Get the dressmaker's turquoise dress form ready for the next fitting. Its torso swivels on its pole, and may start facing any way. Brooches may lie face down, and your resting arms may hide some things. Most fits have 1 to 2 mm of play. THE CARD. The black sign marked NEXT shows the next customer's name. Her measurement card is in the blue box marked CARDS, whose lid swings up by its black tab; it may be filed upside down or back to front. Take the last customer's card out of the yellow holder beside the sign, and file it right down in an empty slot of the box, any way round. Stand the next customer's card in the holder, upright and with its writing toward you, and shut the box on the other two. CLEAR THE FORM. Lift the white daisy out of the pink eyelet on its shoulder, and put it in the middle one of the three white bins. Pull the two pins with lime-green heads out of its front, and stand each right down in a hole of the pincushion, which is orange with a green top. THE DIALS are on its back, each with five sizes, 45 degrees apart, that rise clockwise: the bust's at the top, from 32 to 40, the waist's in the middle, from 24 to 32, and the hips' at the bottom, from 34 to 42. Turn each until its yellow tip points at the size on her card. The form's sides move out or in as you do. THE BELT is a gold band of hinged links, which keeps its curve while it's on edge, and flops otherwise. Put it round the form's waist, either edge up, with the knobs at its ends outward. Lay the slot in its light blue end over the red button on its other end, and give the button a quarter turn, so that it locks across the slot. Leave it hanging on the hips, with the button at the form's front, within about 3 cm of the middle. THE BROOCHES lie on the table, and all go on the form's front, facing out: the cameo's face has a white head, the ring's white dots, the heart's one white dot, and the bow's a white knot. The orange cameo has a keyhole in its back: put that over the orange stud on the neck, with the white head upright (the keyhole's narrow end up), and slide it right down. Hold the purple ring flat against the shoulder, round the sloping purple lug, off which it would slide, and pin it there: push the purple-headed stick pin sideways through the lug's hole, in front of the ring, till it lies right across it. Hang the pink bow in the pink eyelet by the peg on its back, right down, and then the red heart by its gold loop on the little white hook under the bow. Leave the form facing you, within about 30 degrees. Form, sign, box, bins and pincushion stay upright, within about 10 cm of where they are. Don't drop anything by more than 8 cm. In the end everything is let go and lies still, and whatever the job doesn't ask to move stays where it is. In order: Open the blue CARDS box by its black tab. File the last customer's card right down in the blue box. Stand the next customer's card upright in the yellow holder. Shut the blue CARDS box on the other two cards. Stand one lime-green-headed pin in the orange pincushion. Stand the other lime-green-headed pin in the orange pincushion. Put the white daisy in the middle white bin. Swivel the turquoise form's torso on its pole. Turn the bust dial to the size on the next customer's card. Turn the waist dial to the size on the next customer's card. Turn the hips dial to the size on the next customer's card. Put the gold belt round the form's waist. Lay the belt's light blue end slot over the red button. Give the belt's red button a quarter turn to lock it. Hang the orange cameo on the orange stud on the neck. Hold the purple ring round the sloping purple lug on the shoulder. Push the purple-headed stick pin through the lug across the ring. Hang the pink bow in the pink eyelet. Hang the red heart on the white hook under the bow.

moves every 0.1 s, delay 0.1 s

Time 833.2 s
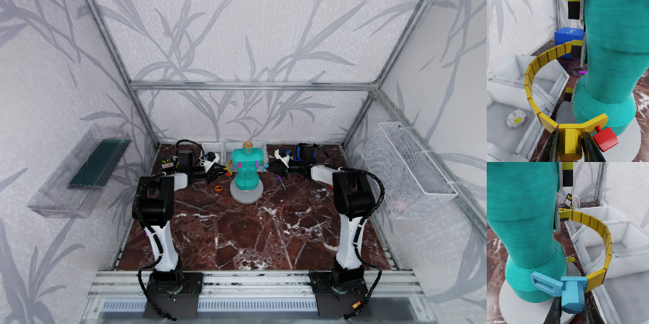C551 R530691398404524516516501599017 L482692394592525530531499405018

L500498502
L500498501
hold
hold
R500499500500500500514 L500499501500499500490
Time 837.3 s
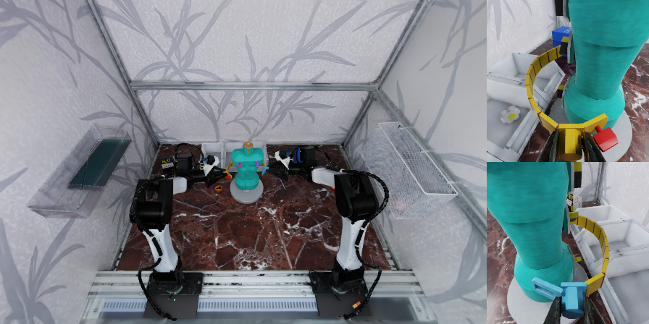C551 R531691391404524517519504598017 L482693386592524532533497406018

R492499468504517505500 L516494478505483497500
R487496479505521505500 L517489490507477497500
R485492488505525505500 L516485498508473497500
R488490492505528505500 L513484503508470497500
R492491494504529505500 L509485506507469496500
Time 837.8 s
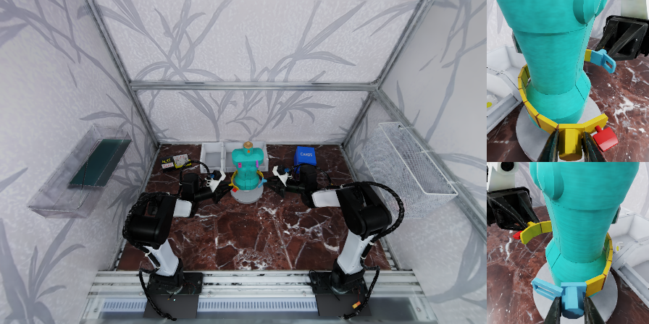C551 R525692377410522538539501592017 L491694373584523550552497414018

R495493495502530505500 L505487508506468496500
R500495496501531505500 L499489511505467497500
R503496497500532505500 L495490513504467497500
R507497497500531506500 L491491515504467498500
R509498496500531506500 L488492516504467498500
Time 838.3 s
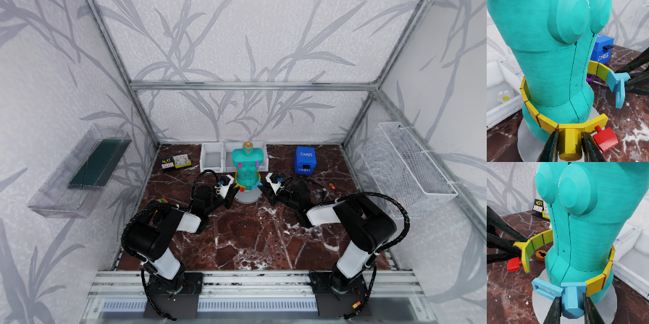C551 R520691372426519565566498575017 L496692372565520573575498434018

R508499495500531505500 L489493516504466498500
R507499494500531505500 L491493516504466499500
R503500497500524504500 L496494516504474499500
R501501498501516503500 L500495516504482500500
R498501500501509503500 L501496514503488499500
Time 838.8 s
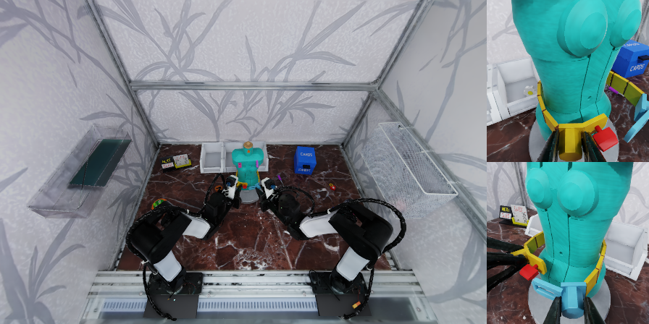C551 R518690369447518583584499554017 L498691374542519589590499457018

R497501503501506503500 L502497512503491500500
R495502505500504503500 L504498510503494500500
R493503506500503503500 L506499508502495500500
R492504507500503502500 L508500507502496500500
R492504507 L509501506501497500500
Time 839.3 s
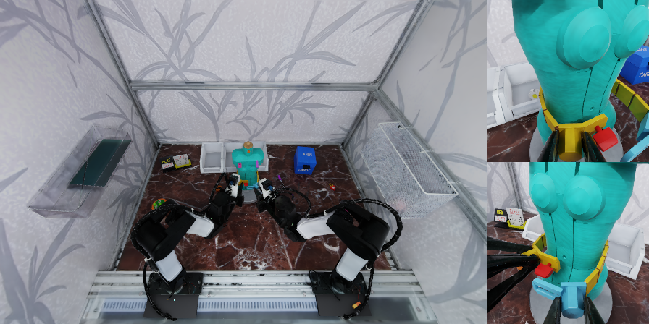C551 R516690369450517585586499551017 L499690375537517591592500462018

R495504506 L507501506501497500500
R497504504 L505501506
R499505503 L504501506
R499505503 L504502506
R499505503 L504502506
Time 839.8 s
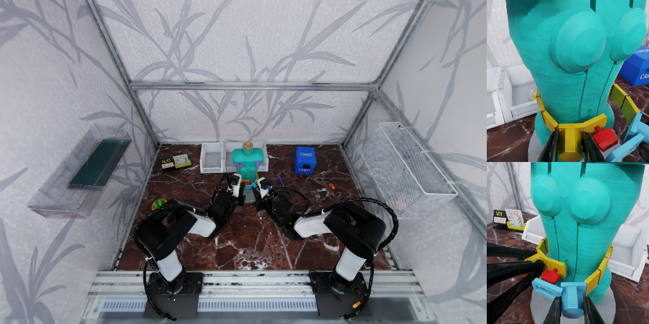C551 R515689370450517585586500551017 L500690375536517592593500463018

R499505503 L505502505
R500504502 L503501504
R500502501 L502500502
R501501500
L501498501
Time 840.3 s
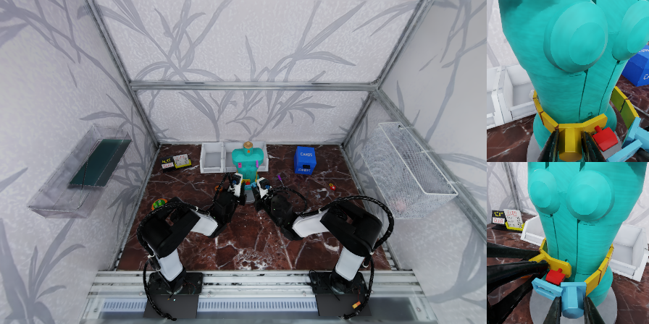C551 R514691371451516586587500550017 L500691377535517592594501465018

L501498500
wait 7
R502500502
R504501505
R506501506
R504501504
R503501503
R501502502
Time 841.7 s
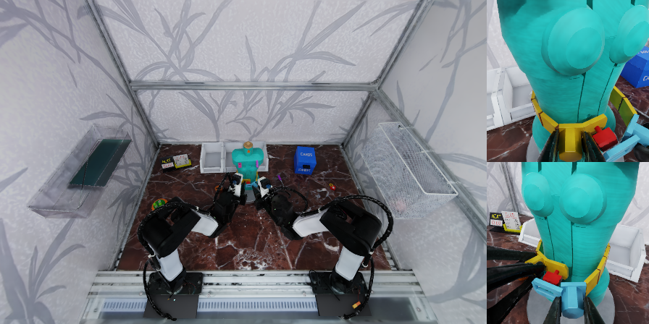C551 R515690372452515586587501549017 L501690377535516592594501465018

R501502501
R501503501
R501502501
R500502501
R500503500
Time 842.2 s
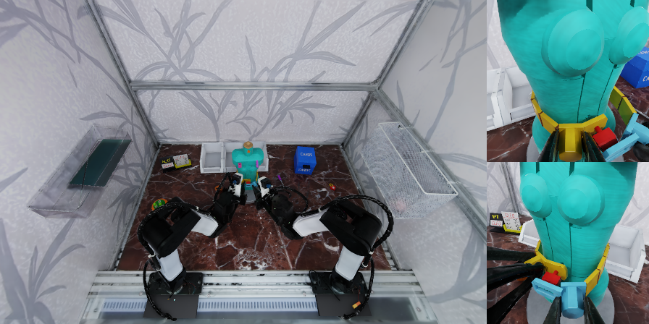C551 R515690372451515586587501549017 L501690377535516592594500465018

R500503500
R500502500
R500502500
R500502500
R500502500
R500502499
R500502499
R500502500
R500502500
R500502499
R500502499
R500502500
R500502500
R500502500
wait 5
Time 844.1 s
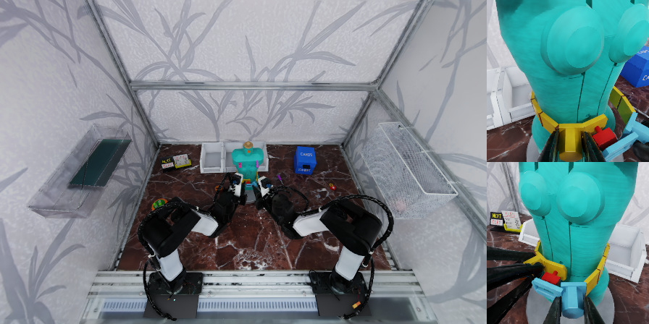C551 R515690372451516586587501550017 L501690377535517592593501464018

R500500503
R499500506
R499500506
R499500508
R499500509
R499500508
R499500508
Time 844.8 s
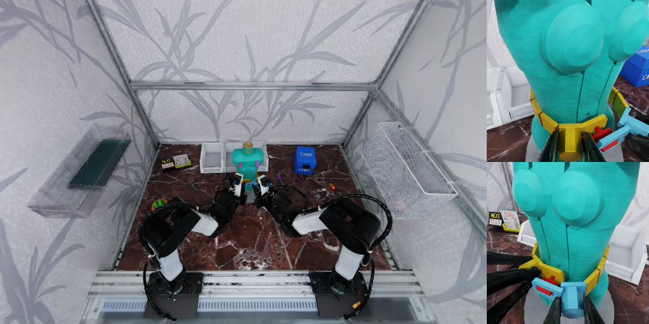C551 R515691374451516586587501550017 L501690377535517592593500464018

R499500509
R499500508
R498500508
R498500509
R498500508
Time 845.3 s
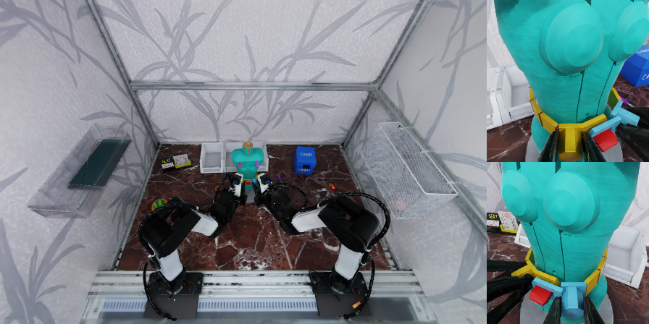C551 R515690377451516586587501549017 L501690377535517592593500464018

R498500508
R498500510
R498500510
R500500500
R500500500500500500500 L503499499
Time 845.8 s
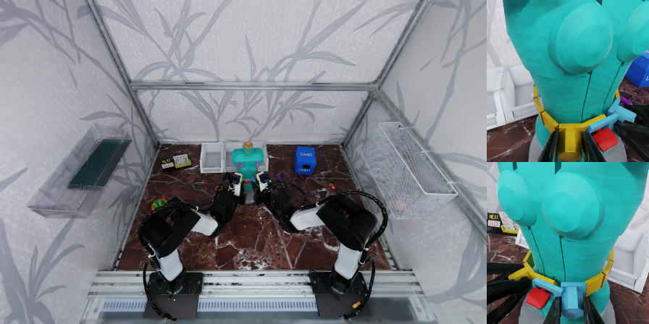C551 R514691378450516585586501551017 L500690377534517593594501466018

L503499499
L503499499
R501503501 L501502500
R502505501 L499504500
R502505501 L499504500
R502507501 L499506500
R503509501 L498508500
R503508500 L498507500
R503507500 L498505500
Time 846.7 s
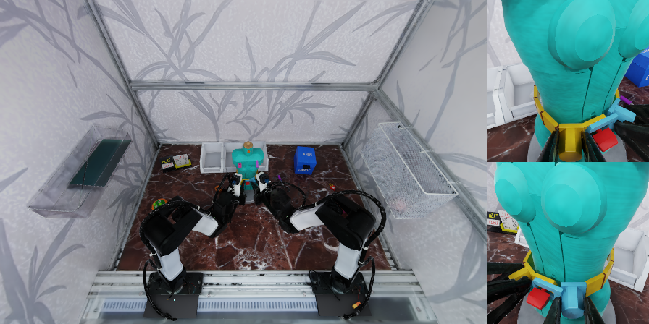C551 R514691378450516585586500551017 L500691377534516593594500465018

R503506500 L498505499
R503506500 L498505499
R503506500 L498505499
R503506500 L499505500
R503506501 L499505500
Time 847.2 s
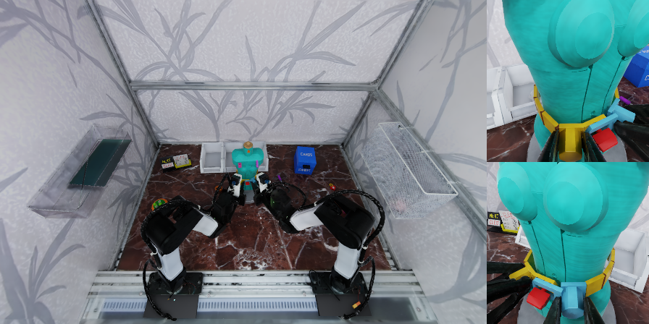C551 R514692378449515585586500551017 L500691377535515592594500465018

R503506501 L500504499
R502505501 L500504499
R502505501 L500504499
R502505501 L499504500
R502505501 L500504500
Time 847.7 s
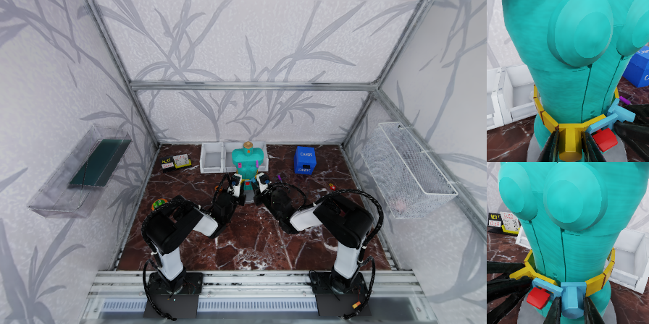C551 R514692378449514585586500552017 L500692377535515592593500464018

R502505501 L500504499
R502505501 L500504499
R502505501 L500504500
R502505501 L499504500
R502505501 L500504500
R502505501 L500504499
R502505501 L500504499
R502505501 L500504500
R502505501 L499504500
R502505501 L500504500
R502505501 L500503500
R502505501 L500503499
R502505501 L500503500
R502505501498501499514 L499504500499499501514
R502505501498501499506 L499503500499499501506
R501503500
R499495499 L497492502503498500500
R498493499 L498489503504498499500
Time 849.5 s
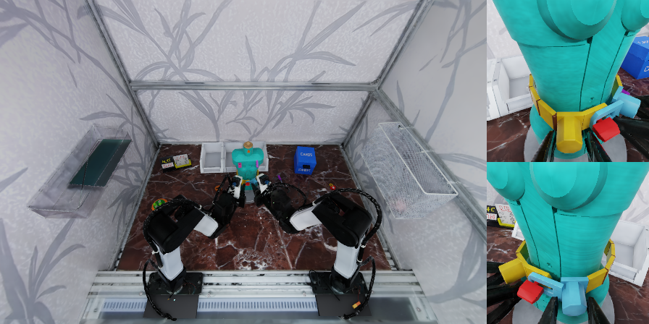C551 R515695378450518585586500551024 L500695376536520591593500463024

R498492499 L498489503504498499500
R498493499 L498489502504498499500
R503492492 L497488493504499498500
R506491485 L495487486504499499500
R508488481 L494488482503499499500
